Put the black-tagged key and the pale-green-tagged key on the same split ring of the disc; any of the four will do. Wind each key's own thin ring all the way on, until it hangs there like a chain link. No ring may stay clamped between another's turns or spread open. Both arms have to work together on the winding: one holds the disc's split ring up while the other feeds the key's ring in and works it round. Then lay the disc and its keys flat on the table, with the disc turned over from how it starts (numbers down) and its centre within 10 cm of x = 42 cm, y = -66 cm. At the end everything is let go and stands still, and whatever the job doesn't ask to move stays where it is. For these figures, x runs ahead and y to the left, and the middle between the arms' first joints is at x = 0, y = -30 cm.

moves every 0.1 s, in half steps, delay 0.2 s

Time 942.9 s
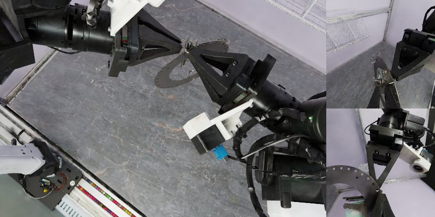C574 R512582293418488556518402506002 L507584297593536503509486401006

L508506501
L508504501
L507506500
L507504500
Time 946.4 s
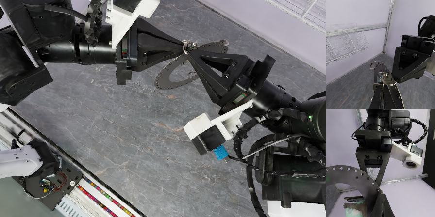C574 R512583293417489555518402507002 L508586297599514504506487401002

R501494502 L499492498505504459498
R501494502 L496492498503504470498
R501494502 L495492496504502482498
R500496500 L495494496503502490498
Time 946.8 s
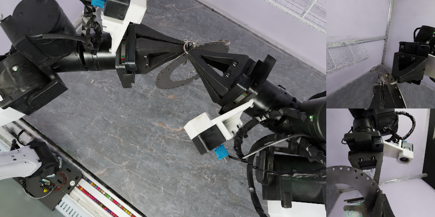C574 R512583293418489556518402507001 L509586297600496504504488401002

L495496496502502493498
L495500496
L495502496
L495502496
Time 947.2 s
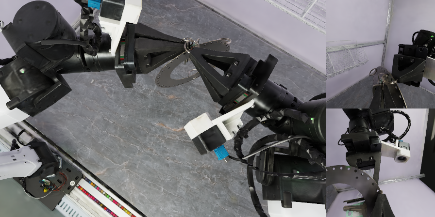C574 R512582293418488556518402504001 L509585297600491504503488401002

L495502496
L495502496
L495500496
L496500498
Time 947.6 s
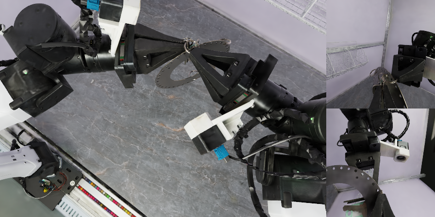C574 R512582293418488556518402505001 L509585297599489503502489401002

hold
hold
hold
hold
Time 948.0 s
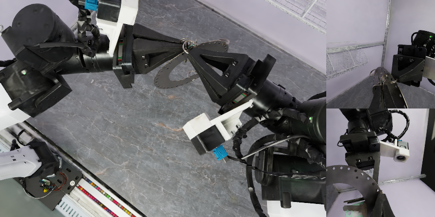C574 R512582293418488555518402505001 L509585297599489503502489401002

L502500499500500490498
L502500499501502477498
L503498500502502466498
R503496500 L503494500502504462498
R504494502 L505490504502504459498
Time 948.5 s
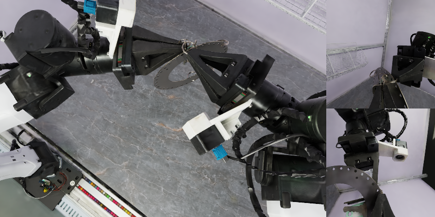C574 R511583293417489555518402507001 L509586297599486503502489401002

R507494502 L506488505501504457498
R506494501 L508488504501502457498
R504494502 L506488501500502456498
R503494500 L504488502499502454498
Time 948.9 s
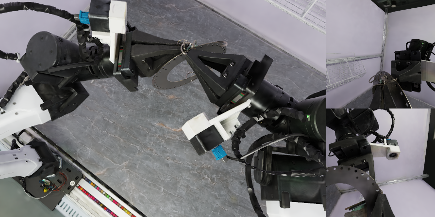C574 R511583293417489555518402508001 L509586297594466500497491400002

R501496502 L501488502499502454498
L501490502499502454498
L498492501497502455498
L498494501497502465498
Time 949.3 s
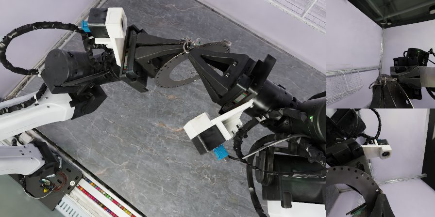C574 R512582293418489556518402506001 L510585297585448498493493400002

L496494501496500478498
L496494501496500488498
L498496501497498492498
R501504502 L502500503495498494498
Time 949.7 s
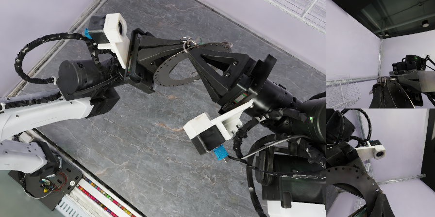C574 R512582293418488555517402505001 L510584297577436497491494401002

R501506502 L502502503496498495498
R501506502 L502502503
R502506503 L502502503
R501506502 L502502503
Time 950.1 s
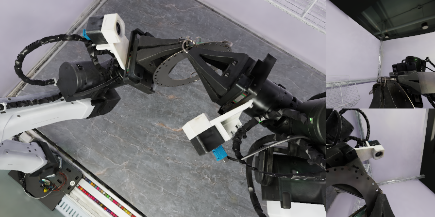C574 R511581293417488555517402504001 L510584297576435497491493401002

R501506502 L502502503
R501506502 L502502503
R501506502 L502502503
R501506502
